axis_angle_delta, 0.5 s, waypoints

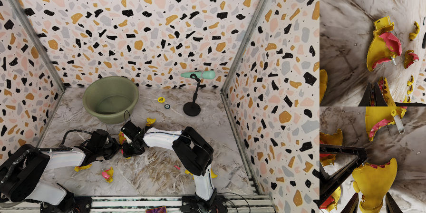R 227 58 37, 3 42 -91, 37 -85 -38, 40. L 271 107 27, 48 -51 -72, 36 -63 69, 3. Camera -161 -72 876, 65 -4 -76, -2 -100 3

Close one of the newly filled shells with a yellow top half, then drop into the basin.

right position: 0.1 -0.4 0.9; rotation: -0.16 -0.11 0.98 0.9; gripper: 3.9
left position: 0.1 0.1 0.0; rotation: 0.05 -0.28 0.96 0.6; gripper: 0.0
